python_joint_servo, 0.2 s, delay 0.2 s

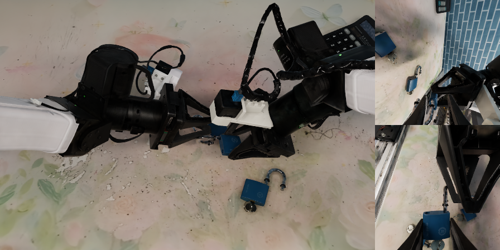R joints 24 89 57 -40 -40 -67, 245 -77 118, -5 68 -73, 99 11 4, 37. L joints -35 97 44 24 45 -70, 276 -31 134, 10 -93 -35, 6 -34 94, 31. Camera -117 -12 716, 56 2 -83, 2 -100 -1
right.servo_j([0.426, 1.546, 0.988, -0.696, -0.698, -1.161])
right.gripper.move(0.037)
left.servo_j([-0.605, 1.697, 0.772, 0.427, 0.783, -1.226])
left.gripper.move(0.031)

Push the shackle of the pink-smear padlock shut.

right.servo_j([0.426, 1.547, 0.988, -0.698, -0.698, -1.161])
right.gripper.move(0.000)
left.servo_j([-0.651, 1.644, 0.663, 0.526, 0.737, -1.257])
